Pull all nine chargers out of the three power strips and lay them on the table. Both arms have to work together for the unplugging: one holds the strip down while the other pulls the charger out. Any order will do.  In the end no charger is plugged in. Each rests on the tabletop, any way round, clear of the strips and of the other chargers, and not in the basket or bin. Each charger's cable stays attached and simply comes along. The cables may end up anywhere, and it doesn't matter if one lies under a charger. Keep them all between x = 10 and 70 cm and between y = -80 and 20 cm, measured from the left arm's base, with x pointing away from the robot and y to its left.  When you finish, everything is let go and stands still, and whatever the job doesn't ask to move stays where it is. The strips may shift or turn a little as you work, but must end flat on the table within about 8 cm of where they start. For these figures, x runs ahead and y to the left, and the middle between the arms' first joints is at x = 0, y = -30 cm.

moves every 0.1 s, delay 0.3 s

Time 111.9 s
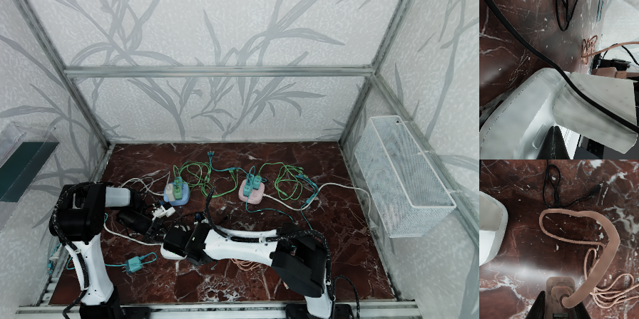C550 R478711325504594533595485529026 L441718335584547472545412486000

R531500493482484499490 L469551503513515525500
R527500491484486499490 L469551503513515525500
R531501492483486499490 L470551503513515525500
R533503492481485498490 L469551503513515525500
R528501490484487499490 L469551503513515525500
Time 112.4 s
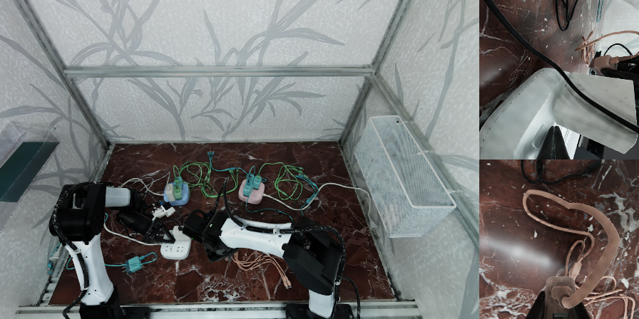C550 R492715325507599515589487543026 L441718335584547472545412486000

R531503491483486499490 L470551503513515525500
R529504489483486499490 L469551503513515525500
R527504488484486499490 L469551503513515525500
R524505489486489500490 L469551503513515525500
R520507489488490500490 L470551503513515525500
